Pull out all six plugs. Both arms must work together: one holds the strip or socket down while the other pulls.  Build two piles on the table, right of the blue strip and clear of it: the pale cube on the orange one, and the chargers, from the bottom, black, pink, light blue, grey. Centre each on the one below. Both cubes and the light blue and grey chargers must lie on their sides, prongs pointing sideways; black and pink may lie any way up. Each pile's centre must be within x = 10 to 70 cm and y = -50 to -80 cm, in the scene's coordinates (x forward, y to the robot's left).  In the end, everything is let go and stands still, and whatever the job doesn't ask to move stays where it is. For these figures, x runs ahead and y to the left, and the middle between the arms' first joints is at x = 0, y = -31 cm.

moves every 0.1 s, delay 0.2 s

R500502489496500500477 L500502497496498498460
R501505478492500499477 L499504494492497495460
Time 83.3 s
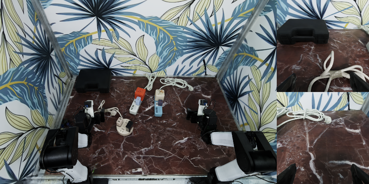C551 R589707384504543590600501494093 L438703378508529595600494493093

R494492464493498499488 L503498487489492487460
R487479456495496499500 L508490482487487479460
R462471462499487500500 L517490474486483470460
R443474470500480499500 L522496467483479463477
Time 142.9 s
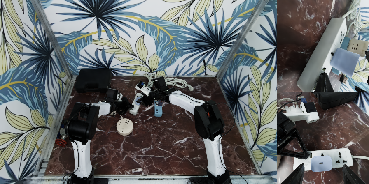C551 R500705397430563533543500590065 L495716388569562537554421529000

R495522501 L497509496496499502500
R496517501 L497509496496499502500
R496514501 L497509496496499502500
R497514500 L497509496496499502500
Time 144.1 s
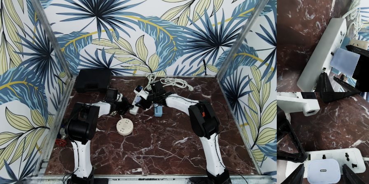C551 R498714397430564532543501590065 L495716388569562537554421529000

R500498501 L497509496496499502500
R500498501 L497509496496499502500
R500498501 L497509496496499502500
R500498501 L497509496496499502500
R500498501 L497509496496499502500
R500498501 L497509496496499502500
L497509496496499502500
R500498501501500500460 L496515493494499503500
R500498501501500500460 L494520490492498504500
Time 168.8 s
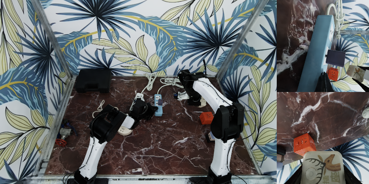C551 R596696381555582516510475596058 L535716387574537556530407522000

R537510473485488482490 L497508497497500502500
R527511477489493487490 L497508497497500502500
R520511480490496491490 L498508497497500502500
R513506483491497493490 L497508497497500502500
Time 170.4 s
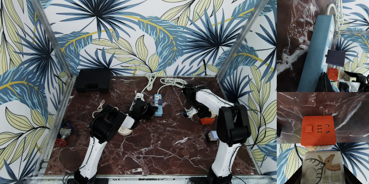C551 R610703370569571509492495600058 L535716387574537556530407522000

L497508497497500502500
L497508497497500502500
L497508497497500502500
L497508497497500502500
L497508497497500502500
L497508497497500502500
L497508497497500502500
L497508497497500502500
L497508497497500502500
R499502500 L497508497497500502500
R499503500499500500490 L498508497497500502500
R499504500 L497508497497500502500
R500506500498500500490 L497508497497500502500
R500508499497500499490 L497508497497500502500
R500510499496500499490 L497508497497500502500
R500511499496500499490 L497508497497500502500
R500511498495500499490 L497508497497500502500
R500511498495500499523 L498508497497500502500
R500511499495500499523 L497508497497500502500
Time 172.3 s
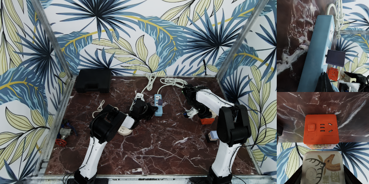C551 R611703369570571509492496600058 L535716387574537556530407522000

R500511498495500499521 L497508497497500502500
R500511499495500499500 L497508497497500502500
R500510499496500499500 L497508497497500502500
R500506500 L497508497497500502500
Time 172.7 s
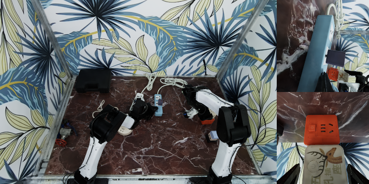C551 R611703369570571508492497600079 L535716387574537556530407522000

L497508497497500502500
R498493496499501500509 L497508497497500502500
R496487492497501500509 L498508497497500502500
R487477492496501504505 L497508497497500502500
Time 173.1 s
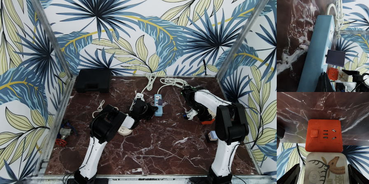C551 R611705368571571505492501600083 L535716387574537556530407522000

R478469493497502507500 L497508497497500502500
R461473500498502520500 L497508497497500502500
R448481503498503532500 L497508497497500502500
R439491509498503543500 L498508497497500502500
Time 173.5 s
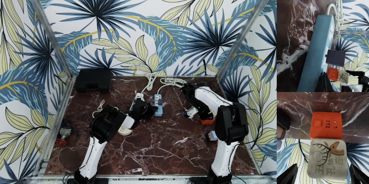C551 R607697369568574504492503600088 L535716387574537556530407522000

R433498514498503549500 L497508497497500502500
R431502515496502552500 L497508497497500502500
R431500515496502553500 L498508497497500502500
R432498518497501553500 L497508497497500502500
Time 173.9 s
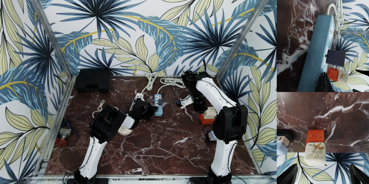C551 R589693375533594505495496600088 L535716387574537556530407522000

R430496521499501554500 L497508497497500502500
R428497524501500555461 L497508497497500502500
R427498528503500556461 L497508497497500502500
R428497531505500556479 L497508497497500502500
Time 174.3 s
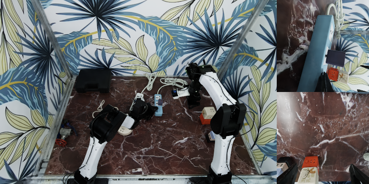C551 R574693381494600503500497600079 L535716387574537556530407522000

R429495534506501557500 L497508497497500502500
R433498531505501554500 L497508497497500502500
R437500531504501552500 L497508497497500502500
R445508526503501543500 L497508497497500502500
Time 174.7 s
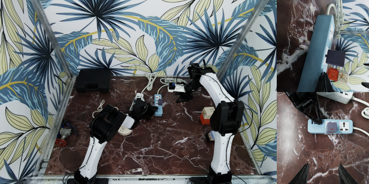C551 R555695388449586505504496600050 L535716387574537556530407522000

R453514522502500535500 L497508497497500502500
R465514512500500524500 L497508497497500502500
R475512505499499516500 L498508497497500502500
R480502501499498512500 L497508497497500502500
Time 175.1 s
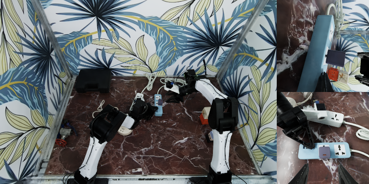C551 R542703394424565507509500600050 L535716387574537556530407522000

R484495500500498510500 L497508497497500502500
R486493500500498509500 L497508497497500502500
R487493500500499508500 L497508497497500502500
R488493499500499508500 L497508497497500502500
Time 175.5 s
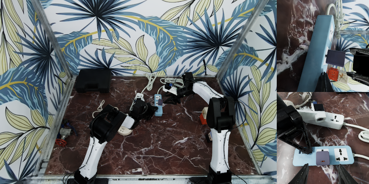C551 R540706395421561507509501600050 L535716387574537556530407522000

R488493499500498508500 L497508497497500502500
R489494498500498507500 L497508497497500502500
R492496498500499505500 L498508496497500502500
R496498499500499503500 L497508497497500502500
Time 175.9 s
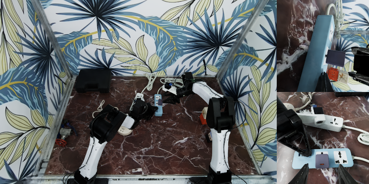C551 R537705395419558507509501600050 L535716387574537556530407522000

L497508497497500502500
L497508497497500502500
L497508497497500502500
L498508497497500502500
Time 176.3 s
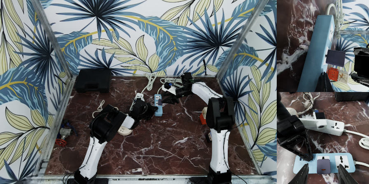C551 R536704395417555506508502600050 L535716387574537556530407522000

L497508497497500502500
R500502501 L497508497497500502500
R499505501500499500500 L497508497497500502500
R498511501500498500500 L498508497497500502500
R496516502501497501500 L497508497497500502500
R495517502502497501500 L497508497497500502500
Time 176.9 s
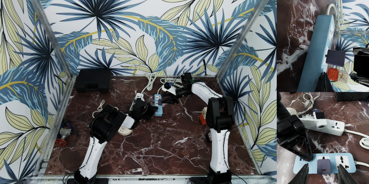C551 R536705394417555505508503600050 L535716387574537556530407522000

R495516503503497501500 L497508497497500502500
R495512503504497501500 L497508497497500502500
R496512502503498501500 L497508497497500502500
R497509501503498500500 L498508497497500502500
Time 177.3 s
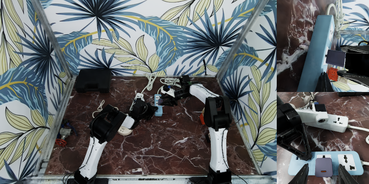C551 R535712395417555503506504600050 L535716387574537556530407522000

R497506500 L497508497497500502500
R498504498 L497508497497500502500
R498504498 L497508497497500502500
R499504498 L497508497497500502500
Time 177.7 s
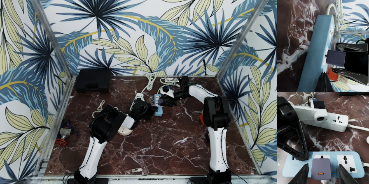C551 R535713395416555503506503600050 L535716387574537556530407522000

R499504498 L497508497497500502500
R499504498 L497508497497500502500
R499503498 L497508497497500502500
R499502499 L497508497497500502500
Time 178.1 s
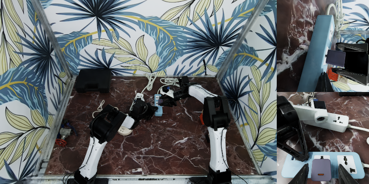C551 R535714395416555503505502600050 L535716387574537556530407522000

L497508497497500502500
L497508497497500502500
L497508497497500502500
L497508497497500502500
L497508497497500502500
L497508497497500502500
R501500500500501500460 L496514495495500503500
R501500500500501500460 L494521493493500505500
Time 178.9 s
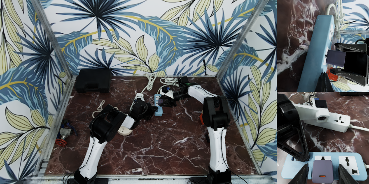C551 R534714395416555503504502600050 L535716387574537556530407522000

R501500500500501500469 L492529491491500506500
R500500500500501500472 L490537488489500508500
R500500500500501499472 L491537488489500508500
R500500500500501499472 L490537488489499508500
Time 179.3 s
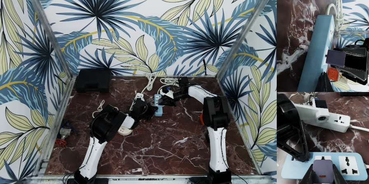C551 R534714395416554503504501600028 L535716387574537556530407522000

R499496501 L490537488489499508500
R499493501501500500490 L490537488489500508500
R497483502503499502490 L489541485487500509500
R495473503504498504490 L487546483486500510500
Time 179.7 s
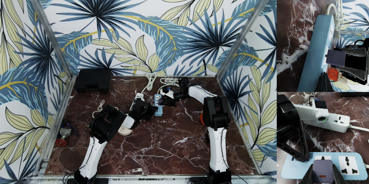C551 R534714395415553503505502600028 L535716387574537556530407522000

R494468504505498505490 L479565473480499515500
R493462505506498506490 L472584464473499520500
R493462505507498506490 L466599456468499524500
R493463505507498506490 L460613449464498527500
R493463505506498507490 L459615448463498528500
R493463505506498507490 L459617446462498528500
R493463505506498506490 L459617446463498528500
R493463505506498506490 L458616447463498528500
R493464505506498507490 L459615447463498528500
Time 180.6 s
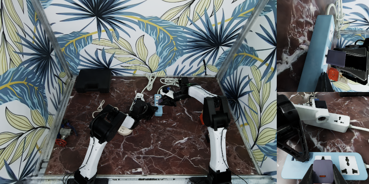C551 R534714395416554503505502600028 L535716387574538556530407522000

R494465505506498508490 L459615447463498528500
R493463505507498509490 L459616447463498528500
R493465504508498509490 L459616447463498528500
R495482502505498505490 L459615446463498528500
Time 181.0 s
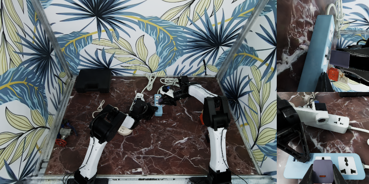C551 R533706396414550504504499600028 L535716387574538556530407522000

R500505499499499500490 L459614447463498528500
R504518500496501498490 L461608450465498526500
R505519499495501497490 L464602453467499524500
R505521500495501497490 L476569468478499516500
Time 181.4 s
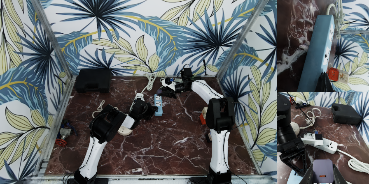C551 R530691397408540506501488599028 L535716387574538556530407522000

R505520501496502496490 L489535484488500508500
R506524501496502495490 L494521491493500504500
R507529501495502494490 L499506498498500501500
R507531501495503493490 L498509497497500501500
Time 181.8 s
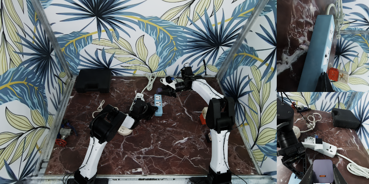C551 R529687397407536504500487599028 L535716387574538556530407522000

R507532501495503493490 L498509497497500502500
R507533501495503493490 L498509497497500502500
R507533501495503493490 L498509497497500502500
R507533501495503493490 L498509497497500502500
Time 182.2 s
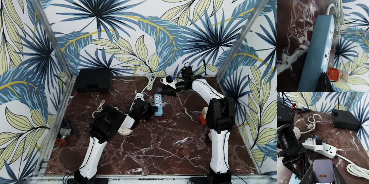C551 R529686397407536504499487599028 L535716387574538556530407522000

R507530502495503493490 L498509497497500502500
R506525503496502494490 L498509497497500502500
R504519502497501496490 L498509497497500502500
R502516501497501498490 L498509497497500502500
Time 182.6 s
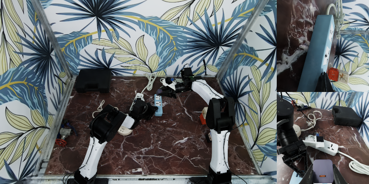C551 R530690396408540505500488599028 L535716387574538556530407522000

R501511501 L498509497497500502500
R501505500 L498510497497500502500
L498509497497500502500
L498509497497500502500
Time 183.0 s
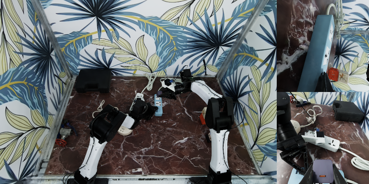C551 R530694396409542504501491600028 L535716387574538556530407522000

L498510497497500502500
R511505491498500492490 L498506497497500502500
R522510481497500483490 L498502498
R541507466497500469490 L499491498498500501500
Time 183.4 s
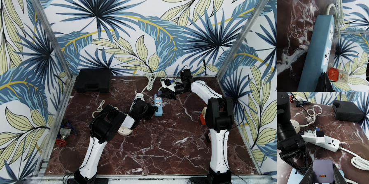C551 R530695396410543505501491600028 L535716387574538556530407522000

R557498455498499460490 L499481499
R568481447501499454490 L499470499500500500500
R574469445504499452490 L501459501
R575469445504499451490 L502456504505500497500
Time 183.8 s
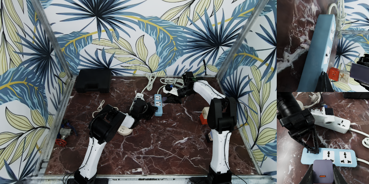C551 R545702387428570502499496600028 L534716386573542554533409526000

R575476446503500451490 L504453507507500495500
R576485447502501451490 L506454509510500493500
R578489447501502450490 L507454511511500492500
R577489449502502450490 L508453512512500492500
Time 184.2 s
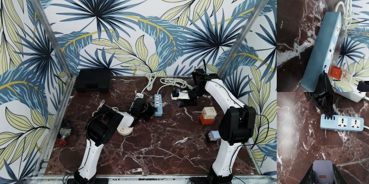C551 R564695375461592507498492600028 L533716384571549551538413531000

R576488451504502450490 L508454512512500492500
R572488451504501451490 L508453512512500491500
R571487452505501451490 L508453512512499491500
R562490460506501457490 L508454512512499491500
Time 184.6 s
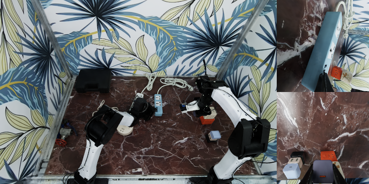C551 R587695358506600506496494600028 L533716384571550550538413532000

R556494466507501463490 L508455513512499491500
R542501475506501473490 L508458512512499491500
R532507481506501481490 L507465512511499492500
R521507490505501488490 L507473510509500493500
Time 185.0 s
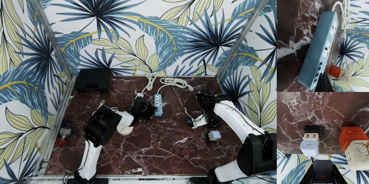C551 R606698343542590506493497600028 L533713384571548551537413531000

R514505494504500492490 L505482508507500494500
R510499498504500495490 L503487505505500496500
R508496498503500496490 L502492504503500497500
R507493498503500496490 L501497502
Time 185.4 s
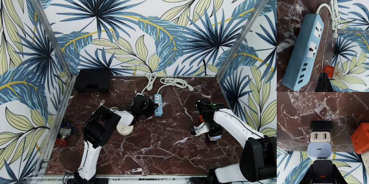C551 R611704338551586506493498600028 L535706386573541554533409524000

R506492497502500496490
R505492497502500497490
R505492497502500497490 L499503500
R505492497502500497490 L499503500
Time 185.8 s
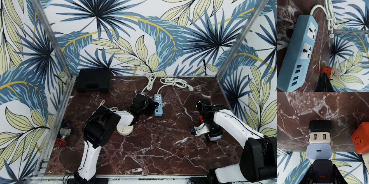C551 R612704339552585507493497600028 L535704387574538555531408523000

R505492497502500497490 L499503500
R504493497501500497490 L499503499
R504494498 L499503500
R503497498 L499503499
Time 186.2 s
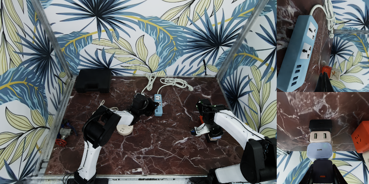C551 R612703338552585508493495600028 L535704387574538555531408523000

R502498498 L500503499
R501498499 L500503499
R500499499 L500503499
L500503499
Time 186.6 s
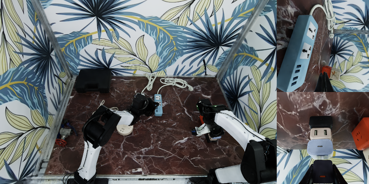C551 R613702338554584508493496600028 L535704387574538555531408522000

L500503499
L499503500
L499503500
L500502499
R499501501 L500503499
R500502501499500500490 L500503500
R500504500 L499502500
R500506500497500500490 L500502500
R500507500496500500490 L500502500
R500508500496500499490 L500502500
R500508499496500499490
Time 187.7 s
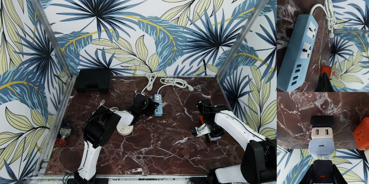C551 R613702338554584507493496600028 L535704386574538555531408523000

R500506500497500500523
R500505500497500500523
R500505500497500500520
R500505500
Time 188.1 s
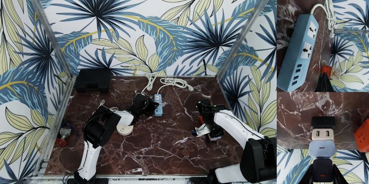C551 R613703337554584506493498600039 L535705386574539555531408523000

R500504500
hold
R499495496498500500509 L495499496500500501530
R498490492497501499509 L491497493500501501530
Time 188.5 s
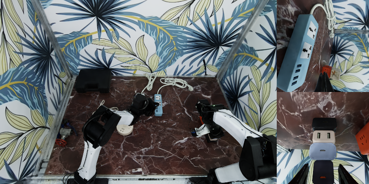C551 R613704337555584504493500600050 L535704386574539555531408523000

R494478491497502499506 L479490487499501501519
R490467491498503499500 L467483481
R482464494 L459471480
R476467493500503500500 L459463483504501499500
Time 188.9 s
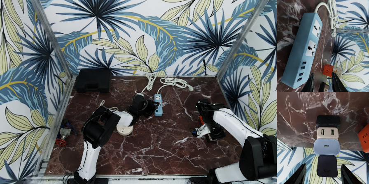C551 R613701336555583501494503600058 L532706384574541553532409525029

R469477496501503501500 L469469486504501499500
R463485500502503502500 L477479487503501500500
R469492499500501501500 L487491489
R476495497498500501500 L492496491
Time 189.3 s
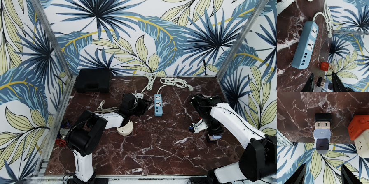C551 R605690338556583505493499600059 L521696381574539555530408524029

R488497494 L494497494
R494498494 L495496495
R496499495 L495495495
R496499496 L495494495
